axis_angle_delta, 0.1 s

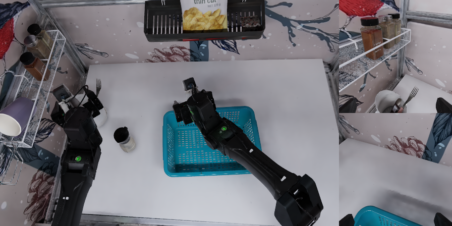R 454 44 241, 78 38 -50, 42 -91 -2, 85. L 384 392 373, 81 56 -16, 57 -82 3, 86. Camera -1 -2 1057, 44 12 -89, 6 -99 -10

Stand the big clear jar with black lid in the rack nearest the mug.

right position: 0.4 -3.2 -0.4; rotation: -0.13 0.56 -0.82 2.7; gripper: 8.5
left position: -0.6 -0.9 -1.9; rotation: -0.50 -0.30 0.81 1.6; gripper: 8.6
